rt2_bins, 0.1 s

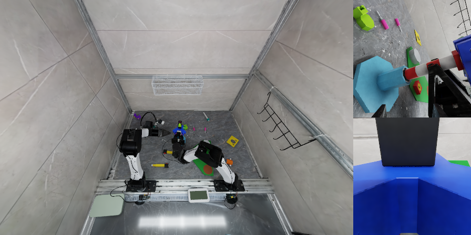R 362 36 135, 99 -15 1, -15 -99 0, 32. L 374 129 112, 9 -98 -20, -46 -22 86, 48. Camera -122 65 910, 65 -1 -76, -1 -100 0

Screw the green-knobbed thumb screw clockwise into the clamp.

0 128 128 128 128 128 128 168 128 128 128 128 128 128 127
